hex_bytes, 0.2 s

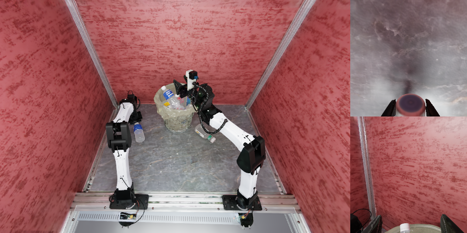R 33 453 623, -55 -20 81, 83 0 56, 61. L -273 831 619, -5 99 16, 93 -1 37, 29. Camera 903, 1 77 63, 100 -1 0

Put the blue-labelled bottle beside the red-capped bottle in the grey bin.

81581177F80E77781042F82685E7167C787C821FFF
